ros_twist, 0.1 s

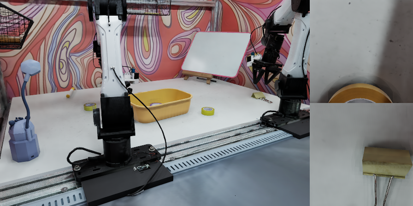R 213 -417 83, 12 10 -99, -13 -98 -12, 57. L 391 157 18, 9 -32 -94, -94 -35 2, 53. Camera -461 437 320, 85 -42 -32, -45 -89 0

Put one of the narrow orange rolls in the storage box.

right_twist: {linear: {x: 0.000, y: 0.000, z: 0.000}, angular: {x: 0.00, y: 0.00, z: 0.00}}
right_gripper: {position: 0.056}
left_twist: {linear: {x: -0.011, y: -0.006, z: 0.202}, angular: {x: 0.00, y: 0.00, z: 0.00}}
left_gripper: {position: 0.043}
